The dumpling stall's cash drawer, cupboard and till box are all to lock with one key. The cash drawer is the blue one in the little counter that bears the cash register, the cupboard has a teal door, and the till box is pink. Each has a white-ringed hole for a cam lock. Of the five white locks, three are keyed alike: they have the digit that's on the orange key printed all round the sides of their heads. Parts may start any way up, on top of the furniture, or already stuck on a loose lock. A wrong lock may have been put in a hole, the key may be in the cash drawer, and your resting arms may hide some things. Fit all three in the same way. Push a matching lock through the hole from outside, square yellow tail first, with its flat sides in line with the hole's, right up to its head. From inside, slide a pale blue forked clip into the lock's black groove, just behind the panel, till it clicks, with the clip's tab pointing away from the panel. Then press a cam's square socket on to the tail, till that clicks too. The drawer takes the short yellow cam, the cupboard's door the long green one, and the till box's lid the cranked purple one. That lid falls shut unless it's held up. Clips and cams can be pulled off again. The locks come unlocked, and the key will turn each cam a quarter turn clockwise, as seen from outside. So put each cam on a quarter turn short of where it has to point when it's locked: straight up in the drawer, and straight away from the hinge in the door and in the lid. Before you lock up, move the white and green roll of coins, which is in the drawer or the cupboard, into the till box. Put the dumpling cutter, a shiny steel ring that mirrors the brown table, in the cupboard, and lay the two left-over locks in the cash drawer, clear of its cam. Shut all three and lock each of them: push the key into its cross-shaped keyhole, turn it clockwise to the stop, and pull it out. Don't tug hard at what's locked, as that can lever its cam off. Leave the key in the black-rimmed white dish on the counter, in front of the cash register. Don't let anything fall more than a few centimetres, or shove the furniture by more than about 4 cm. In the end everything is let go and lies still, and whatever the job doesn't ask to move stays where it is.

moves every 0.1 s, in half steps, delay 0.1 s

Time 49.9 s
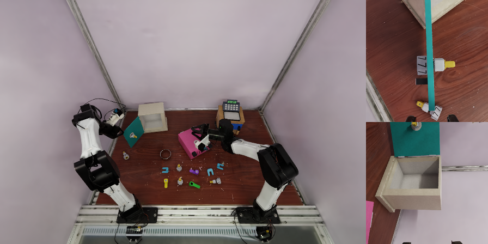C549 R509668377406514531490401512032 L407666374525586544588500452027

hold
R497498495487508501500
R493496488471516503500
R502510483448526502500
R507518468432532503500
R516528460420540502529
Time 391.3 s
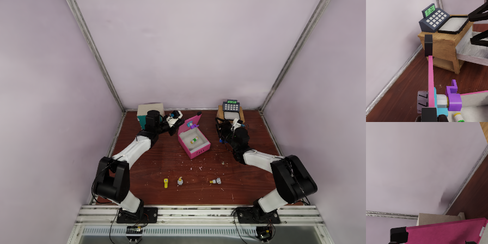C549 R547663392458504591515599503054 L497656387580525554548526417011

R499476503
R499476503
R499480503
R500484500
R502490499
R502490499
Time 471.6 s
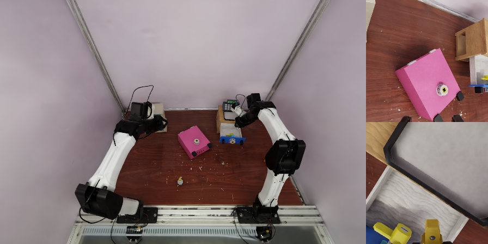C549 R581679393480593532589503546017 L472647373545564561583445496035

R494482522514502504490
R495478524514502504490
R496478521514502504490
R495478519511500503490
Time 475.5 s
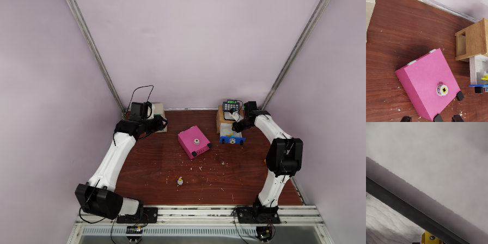C549 R580690396479590539589501546017 L472647373545564561583445496035

R500520496
R499514498
R500508500
R500506500
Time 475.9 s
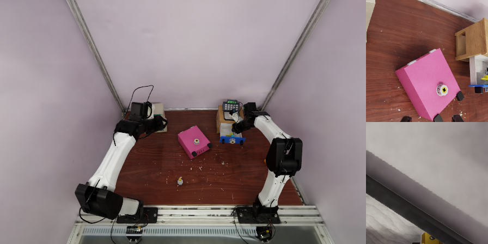C549 R580691396479590538589502546017 L472647373545564561583445496035

R500506500
R500506500
R500506500
R499506498
R500506500
R500506500
R500506500
R500506500
R500504500
R500504500
hold
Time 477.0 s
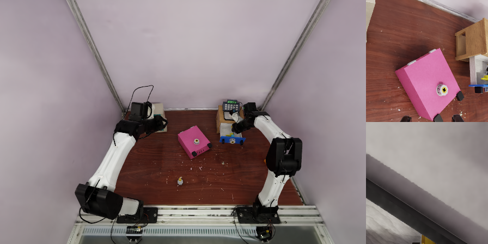C549 R580692396479590538589502546017 L472647373545564561583445496035

hold
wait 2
R500500500499500498525
R500500500499500498525
R502498499500502500520
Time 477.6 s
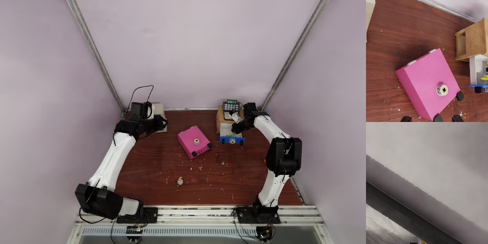C549 R580692396479590537589502546040 L472647373545564561583445496035

hold
hold
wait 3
R510478489499500494500
R517458478497498490500
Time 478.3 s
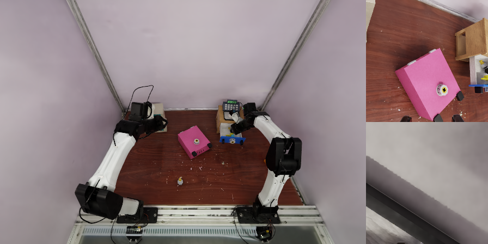C549 R580692396479590537589502546040 L472647373545564561583445496035

R518440471497494488500
R515430466500492488500
R495422452504478475500
R476418442506466462500
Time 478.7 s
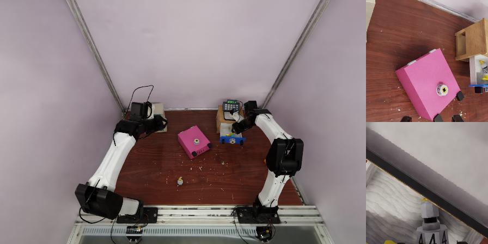C549 R582686392482593533588500548040 L472647373545564561583445496035

R443432422502446452500
R412452405498428448500
R401480398492416447500
R402500400488412447500
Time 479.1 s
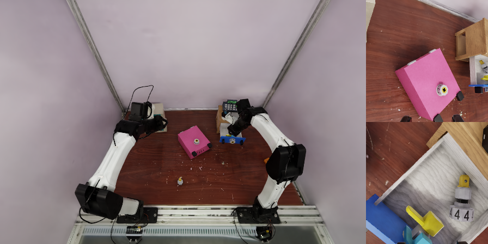C549 R566678381491595530566483573040 L472647373545564561583445496035

R410512402487412450500
R413516402488410451500
R419518404492408454500
R421524405492408454500
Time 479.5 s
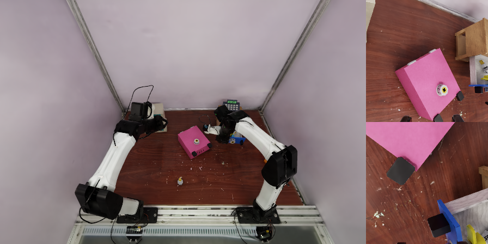C549 R549679369498597524528477593040 L472647373545564561583445496035

R423528404493406456505
R425528407495406456505
R419534413499406459500
R413538419505406460500
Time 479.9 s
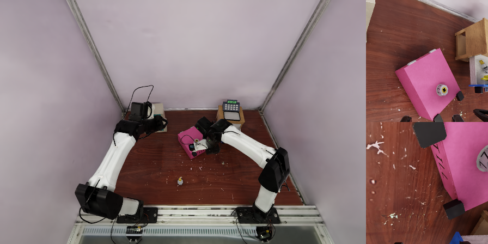C549 R530682352503597524471478593045 L472647373545564561583445496035

R407528420511406463500
R402516423517406469500
R405514421520406470500
R407514420522408471500
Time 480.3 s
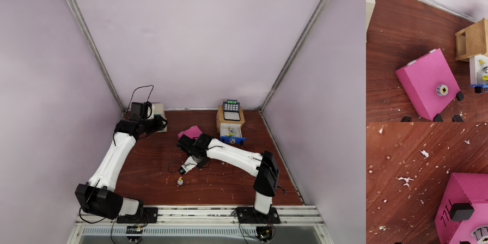C549 R513686336503595531427481566045 L472647373545564561583445496035

R414512420528410468500
R417510421532410467500
R428506428535418468500
R438502437537424472500
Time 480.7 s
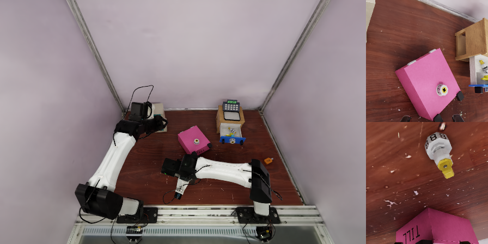C549 R498689320499591542404488524045 L472647373545564561583445496035

R455500454533440476500
R466502469528454481500
R480516493519472484500
R489532509512484488500
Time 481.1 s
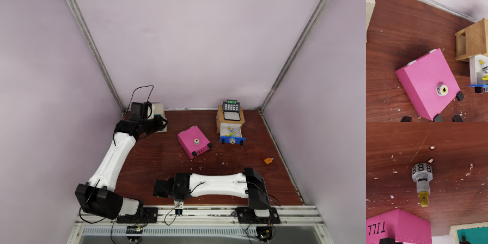C549 R491689311493586551400494498045 L472647373545564561583445496035

R506542518505494488500
R521548516499498487500
R522538510499498487500
R517526509500498488500
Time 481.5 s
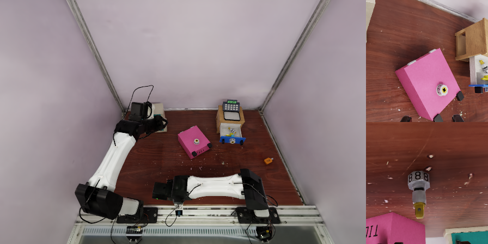C549 R492694313495586551400496496045 L472647373545564561583445496035

R510518506502498492500
R509514504500496493500
R511516503502496492500
R513516502501496490500
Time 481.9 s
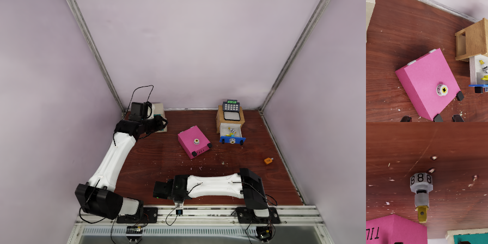C549 R491695313495586551400496496045 L472647373545564561583445496035

R511512503502498492500
R506506503501498495500
R506502503
R506500503
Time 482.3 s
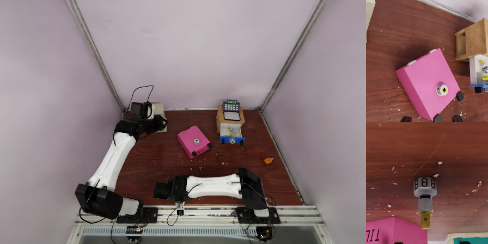C549 R492696313496586551400498495045 L472647373545564561583445496035

R504500502
R504498502
hold
hold
R495512512500496500500
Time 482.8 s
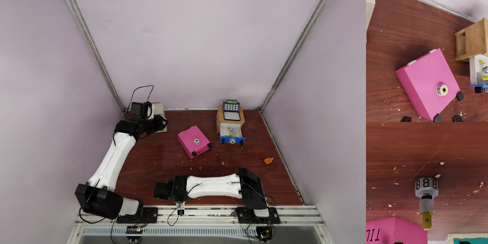C549 R492696313497586551400499495045 L472647373545564561583445496035

R487526521499490503500
R487540529500488504500
R482540529500488507500
R479530519498490508500
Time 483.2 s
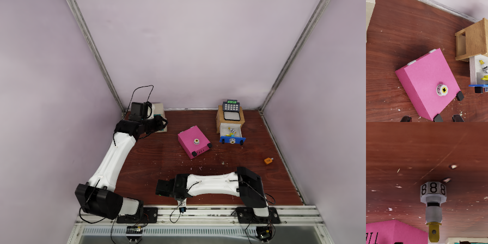C549 R495702317498586551400503492045 L472647373545564561583445496035

R476522514499494510500
R477520509498496508500
R483522507497498506500
R487520505496498505500
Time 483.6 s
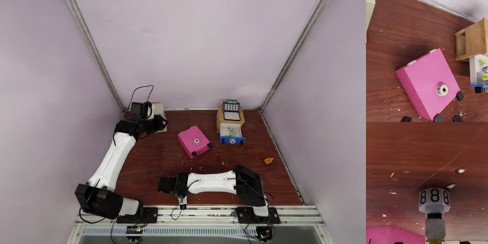C549 R494705320496585552401501490045 L472647373545564561583445496035

R490518503
R489518502496500505500
R491520501
R491520501495500503500
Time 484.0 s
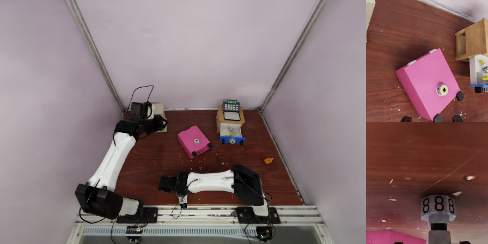C549 R494708322497585552400502490045 L472647373545564561583445496035

R490514499
R489508497
R488504495496498505500
R487502494496498505500
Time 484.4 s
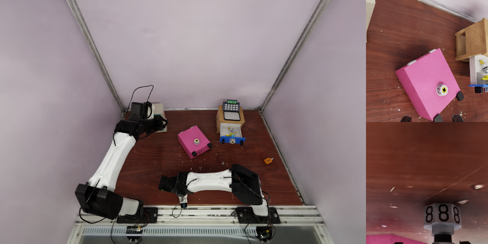C549 R495709322498586552401503490045 L472647373545564561583445496035

R487502494496498505500
R487502494497498506500
R488502495497500506500
R491502496
R496502498
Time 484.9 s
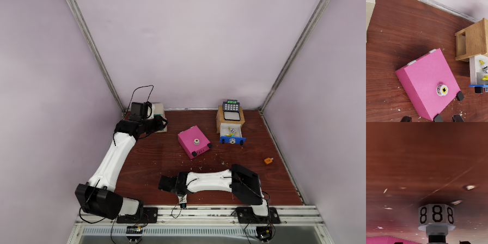C549 R493709322496586551401501490045 L472647373545564561583445496035

hold
hold
hold
R502500499500500500460
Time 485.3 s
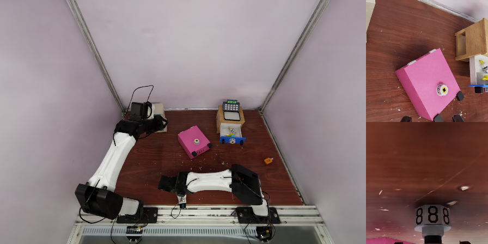C549 R493709322495586550401500490045 L472647373545564561583445496035

R502500499500500500460
R503500501500500500477
R503500501500500500484
R502500499500500500484
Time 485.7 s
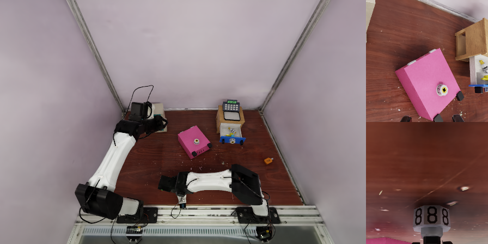C549 R493709322495586550401500490017 L472647373545564561583445496035

R502500499500500500484
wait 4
R506464499498504501490
R511430498497506502490
R523412503486512504490
R528398509476518510490
R553392527461532516490
R577396536448542519490
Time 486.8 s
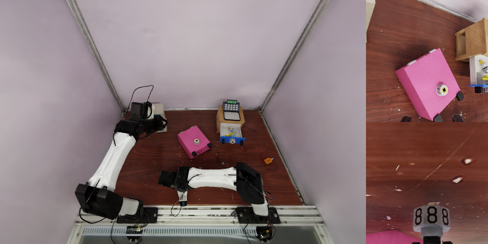C549 R497701324497591541400498498017 L472647373545564561583445496035

R595402551446552522490
R601404559450556525490
R597408564459558529490
R592410567465558532490
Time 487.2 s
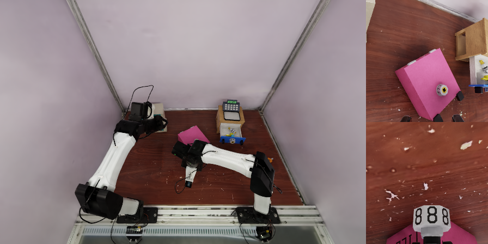C549 R513689339497598520405491531017 L472647373545564561583445496035

R581422580473560537490
R570430593480560542490
R569432599487560545490
R569430599490558547490
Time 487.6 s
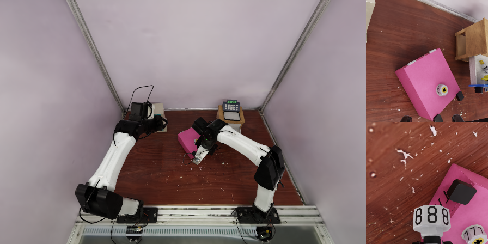C549 R529683356487598512424482563017 L472647373545564561583445496035

R571428602496556549490
R572428604501554550490
R573434606504548551490
R572440608507544552490
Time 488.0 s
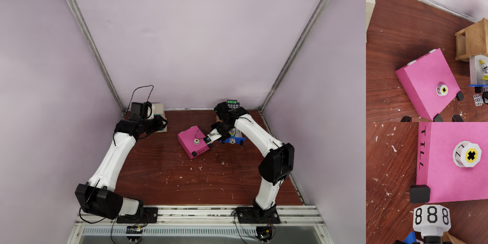C549 R547675374472594518453470583017 L472647373545564561583445496035

R572448608509538551490
R574456603510534550490
R566462589511526547490
R557464578513520546490
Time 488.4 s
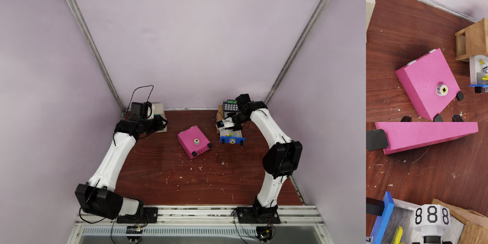C549 R564673389459587528480462590017 L472647373545564561583445496035

R536474562512512537490
R522486550512506528490
R505508529507500519490
R496526514503496512490
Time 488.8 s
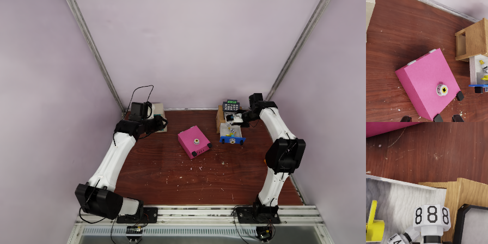C549 R573674396452581533493459591017 L472647373545564561583445496035

R490520506502496508490
R489508504504496507490
R488490512507496508490
R490484511508496507490
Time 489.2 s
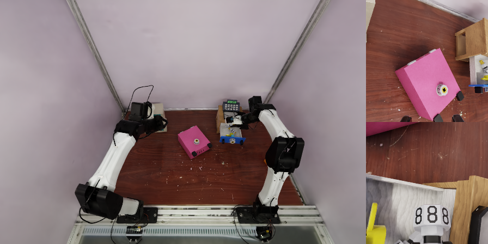C549 R572679396451581531493461592017 L472647373545564561583445496035

R489482509506496506490
R488482507506496506490
R491484508506496506490
R493486508505498504490
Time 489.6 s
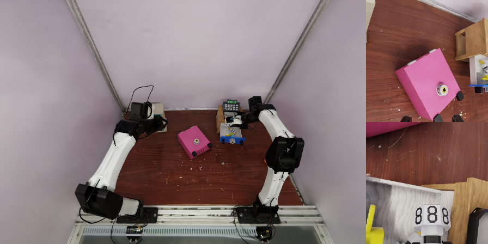C549 R572678396449580531493460591017 L472647373545564561583445496035

R497488506
R499494505
hold
hold
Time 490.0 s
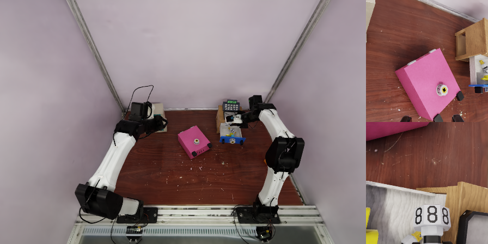C549 R571676397448579533493458590017 L472647373545564561583445496035

R501518506503500498490
R501534513508500498490
R502552511506500499490
R502556503
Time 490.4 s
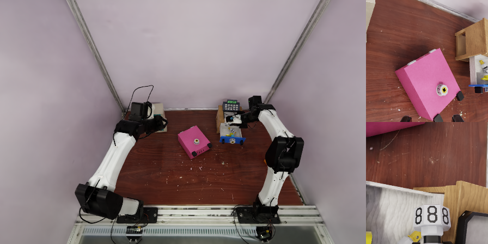C549 R571680398448578534493456590017 L472647373545564561583445496035

R502542503
R500532500
R499530498502500499490
R500528493
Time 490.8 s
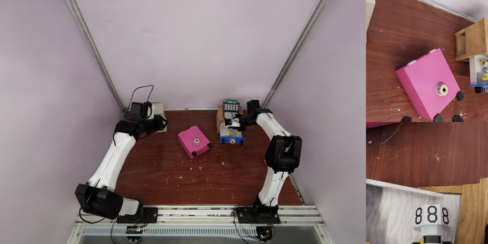C549 R571686398448578535493455589017 L472647373545564561583445496035

R501520495497500499490
R500520493
R501522490
R500528488495500499490
